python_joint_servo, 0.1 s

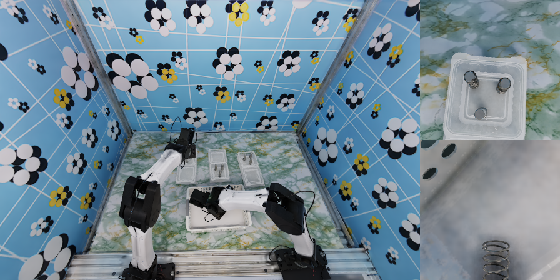R joints 62 120 81 -47 20 109, 241 16 20, 33 -11 -94, -72 -68 -17, 29. L joints -22 114 93 -31 -12 -16, 498 142 146, 62 -3 -78, -4 -100 0, 26. Camera -74 84 878, 66 -7 -75, -10 -99 1
right.servo_j([1.077, 2.094, 1.417, -0.822, 0.348, 1.897])
right.gripper.move(0.029)
left.servo_j([-0.386, 1.992, 1.629, -0.548, -0.209, -0.282])
left.gripper.move(0.026)

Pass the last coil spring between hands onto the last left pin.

left.servo_j([-0.386, 1.998, 1.632, -0.553, -0.208, -0.282])
